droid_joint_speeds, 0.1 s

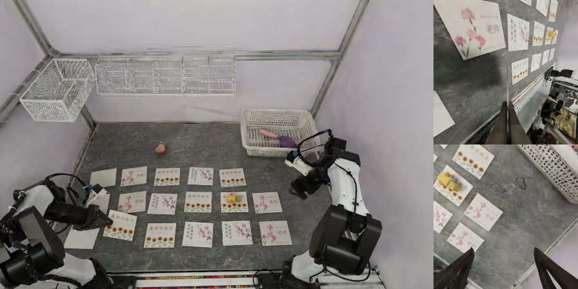R joints -23 89 74 -67 -17 -62, 299 -376 143, 25 22 -94, 65 -76 -1, 91. L joints 34 87 52 -79 36 45, 184 309 98, 4 -67 -74, -9 -74 67, 2. Camera -109 -56 883, 63 -2 -78, -2 -100 1

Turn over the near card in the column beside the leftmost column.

[0.00, 0.00, 0.00, 0.00, 0.00, 0.00, 0.00, -0.01, 0.11, -0.17, 0.28, 0.00, 0.01, 1.00]
